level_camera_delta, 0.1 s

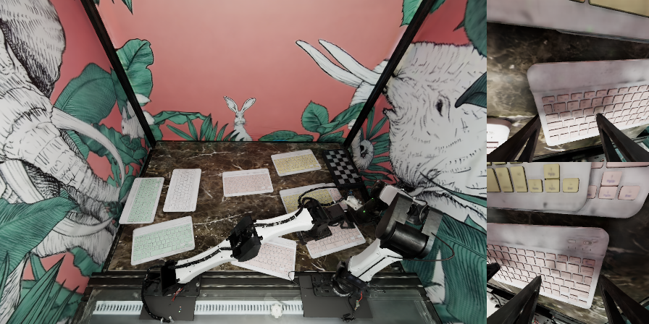R 469 836 353, -21 98 -4, 94 22 24, 80. L 299 847 305, 22 97 5, 94 -23 25, 78. Camera 869, 1 77 64, 100 -1 0

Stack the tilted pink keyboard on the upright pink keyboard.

R471461481493501512501 L503467501502501494501
